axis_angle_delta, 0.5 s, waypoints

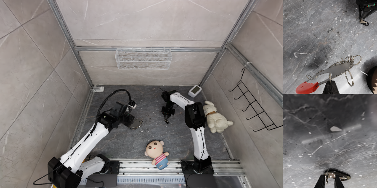R 360 -150 25, -28 6 -96, -32 -95 3, 14. L 257 131 216, 45 -41 -79, -57 -82 11, 2. Camera -96 75 905, 63 -1 -78, 0 -100 1

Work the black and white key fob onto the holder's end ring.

right position: 0.2 0.2 0.2; rotation: 0.69 -0.38 0.62 0.7; gripper: 0.7
left position: 0.0 0.0 0.0; rotation: 0.22 -0.03 -0.98 0.1; gripper: 0.0
